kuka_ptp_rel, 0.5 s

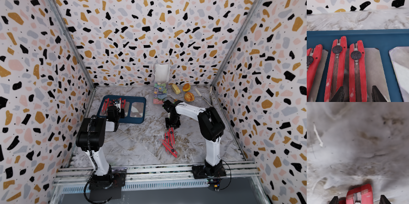R joints 29 117 82 -60 -5 31, 300 -119 22, -12 4 -99, -4 -100 -3, 49. L joints -5 110 44 39 2 3, 479 257 58, 88 -11 -45, -14 -99 -2, 35. Camera -113 73 882, 61 -8 -79, -9 -100 3

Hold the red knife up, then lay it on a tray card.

R: PTP_REL {A1 -0.32, A2 -0.02, A3 -0.08, A4 0.05, A5 0.00, A6 -0.02}
R: GRIP(48.4)
L: PTP_REL {A1 0.01, A2 -0.05, A3 0.11, A4 0.08, A5 0.01, A6 -0.04}
L: GRIP(33.8)
